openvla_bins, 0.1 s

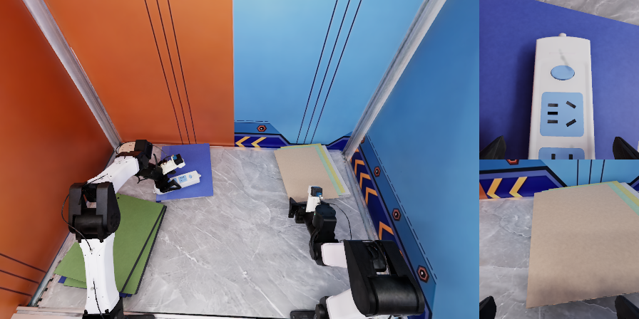R 246 159 859, -5 -46 88, 100 4 7, 94. L -274 86 958, 53 33 79, 42 70 -57, 85. Camera 835, 1 -65 -76

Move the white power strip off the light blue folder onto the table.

128 128 128 128 128 128 255 128 130 130 128 128 128 227
